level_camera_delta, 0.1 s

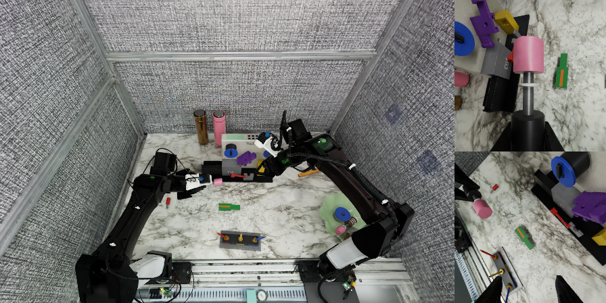R 126 614 416, -62 76 17, 60 32 74, 52. L -112 686 388, 60 71 37, 13 37 -92, 30. Camera 887, 0 78 63, 100 1 0

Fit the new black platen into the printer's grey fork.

R458502497497469508501 L501501499499500499470
